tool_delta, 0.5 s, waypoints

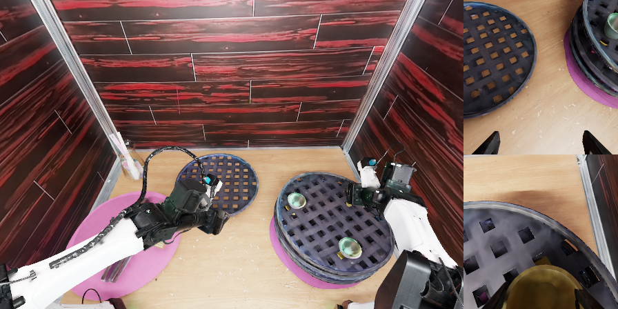R 405 633 436, 3 73 68, 100 3 -7, 58. L -62 596 345, 49 70 52, 82 -16 -55, 76. Camera 796, -2 71 70, 100 3 0

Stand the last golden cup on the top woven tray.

R497508512496505499498 L500500499500499500501
